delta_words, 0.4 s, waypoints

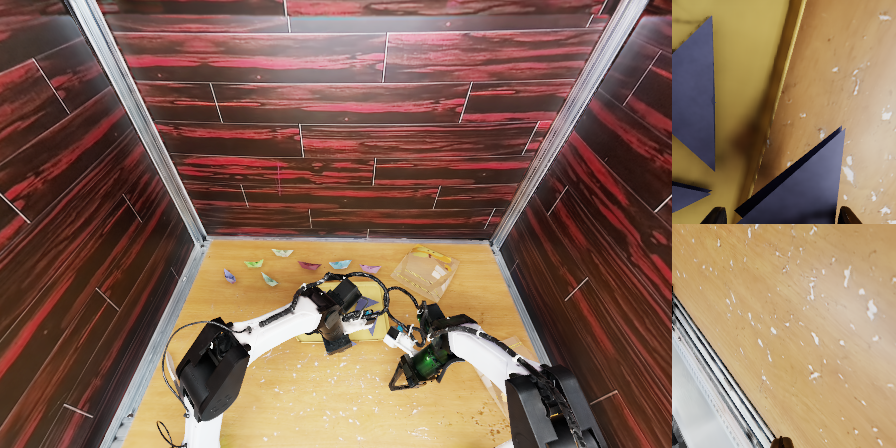R 136 807 232, -68 68 -27, 62 73 28, 0. L 0 824 353, 18 98 10, 31 4 -95, 48. Camera 888, -1 71 70, 100 1 0

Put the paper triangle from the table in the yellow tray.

R right 0 tipaway 0 L right 4 away 67 ccw 15 tipright 1 close 11
